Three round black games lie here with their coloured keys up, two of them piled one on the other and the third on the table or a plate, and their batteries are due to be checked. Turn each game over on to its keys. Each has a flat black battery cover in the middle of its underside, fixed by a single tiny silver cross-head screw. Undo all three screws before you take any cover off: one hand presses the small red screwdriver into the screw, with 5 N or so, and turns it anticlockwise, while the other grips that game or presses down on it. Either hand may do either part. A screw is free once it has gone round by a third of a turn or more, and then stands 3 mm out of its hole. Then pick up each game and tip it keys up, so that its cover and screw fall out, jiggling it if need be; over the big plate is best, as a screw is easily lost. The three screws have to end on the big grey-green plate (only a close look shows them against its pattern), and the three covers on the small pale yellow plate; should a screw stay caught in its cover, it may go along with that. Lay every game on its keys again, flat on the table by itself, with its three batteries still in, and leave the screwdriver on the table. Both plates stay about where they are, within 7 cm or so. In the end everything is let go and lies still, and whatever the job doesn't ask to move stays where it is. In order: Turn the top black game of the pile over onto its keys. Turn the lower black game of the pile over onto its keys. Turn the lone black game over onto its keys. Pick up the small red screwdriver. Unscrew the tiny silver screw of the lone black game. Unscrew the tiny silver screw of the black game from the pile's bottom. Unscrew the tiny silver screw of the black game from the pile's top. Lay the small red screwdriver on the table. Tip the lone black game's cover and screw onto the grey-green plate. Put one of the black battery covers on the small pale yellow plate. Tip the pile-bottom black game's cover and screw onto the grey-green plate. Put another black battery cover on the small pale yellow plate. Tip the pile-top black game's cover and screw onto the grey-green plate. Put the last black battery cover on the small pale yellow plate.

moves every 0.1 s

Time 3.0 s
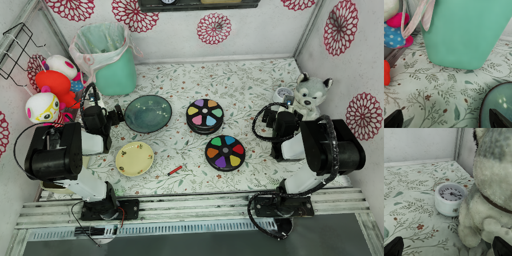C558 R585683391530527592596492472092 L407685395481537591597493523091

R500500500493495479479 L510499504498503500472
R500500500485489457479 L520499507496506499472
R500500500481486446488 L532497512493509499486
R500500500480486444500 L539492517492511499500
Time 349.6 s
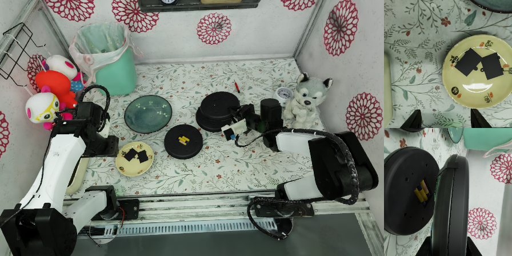C558 R533683380439541568470409529031 L421679342499597524600500502052

R469485510506499502490 L500507496
R460485509507497502490 L500507497
R470485508506499502490 L501507497
R471485509506500502490 L501507497
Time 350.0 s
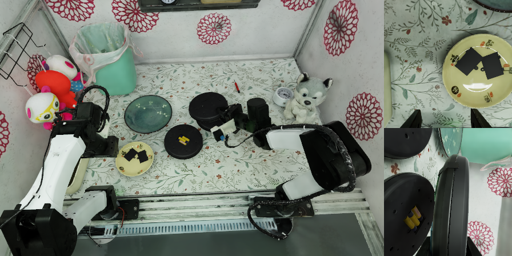C558 R522683380435541564468409525031 L421679341499597523600500503052

R468484510507500503490 L501506498
R459485510507499503490 L501504499
R469486509506500503490 L501502501
R470485510506501504490
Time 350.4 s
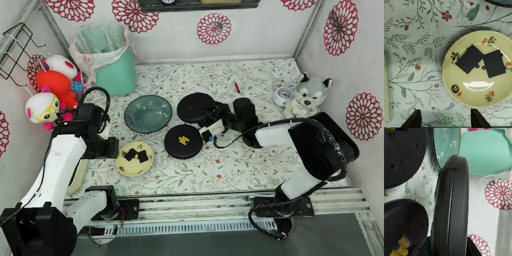C558 R510683380431540560467408522031 L421681341499598521600500503052

R468483510507502504490
R459484510507501504490
R468484508506501504490
R469484509506502505490
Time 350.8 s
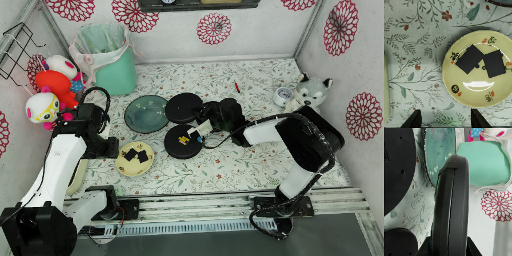C558 R498683381428538558467408519031 L421681341499598521600500503052

R467484510506503505490
R459484510506503506490
R467484507505502505490
R469483508505503506490
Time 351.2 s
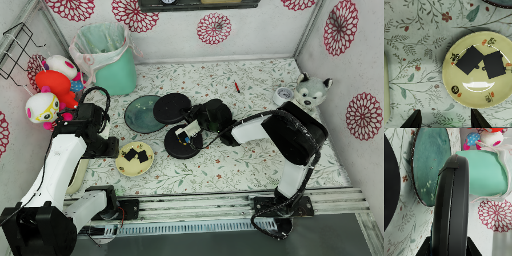C558 R487684381426536556468407517031 L421681341499598522600500503052

R467483509505504506490
R460485510505505506490
R467485507504504506490
R468485507504504506490
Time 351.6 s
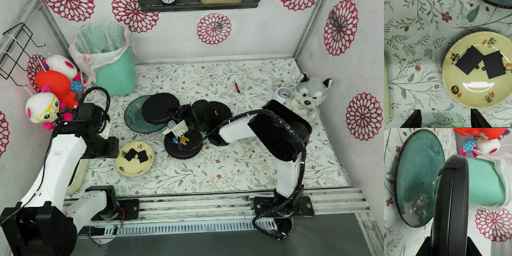C558 R475684381424534556469406516031 L421681341499598522600500503052

R467484509504505507490
R460484510505506507490
R468486506504505506490
R471486505504505506490
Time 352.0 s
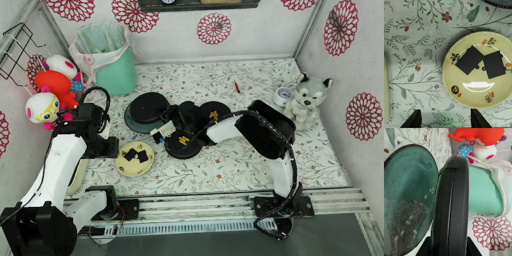C558 R463684381423531556472405514031 L421681341499598522600500503052

R475485508503506506490
R475485510503506506490
R477487507503506506490
R482490505502505505490
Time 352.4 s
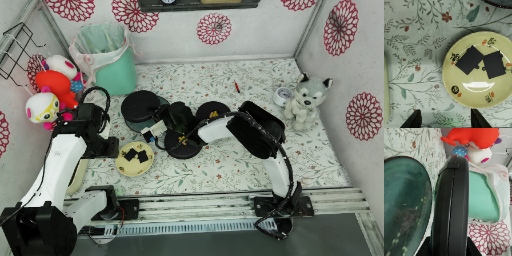C558 R455682383423528558475404513031 L421681341499598522600500503052

R490491505502505503490
R492490506502505503490
R492489507502505503490
R490490506502505504490
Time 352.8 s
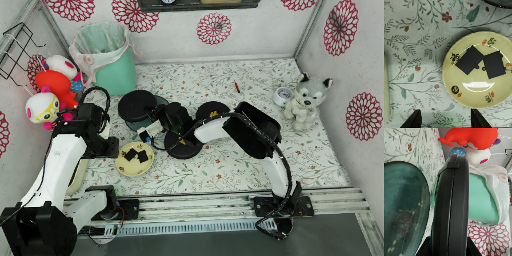C558 R452682383423526558476404512031 L421681341499598522600500503052

R490492504501505503490
R491493504501504503490
R490492504501504503490
R493491505501504503490
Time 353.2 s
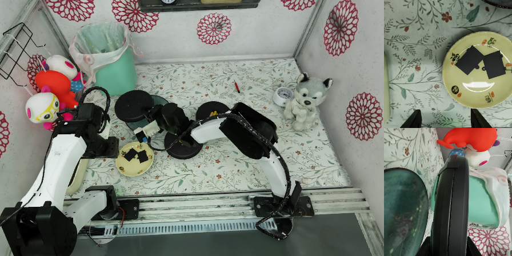C558 R448682383423526558477403512031 L421681341499598522600500503052

R496492505482509517490
R499493504464513530490
R499493504449517542490
R499492504441518548490
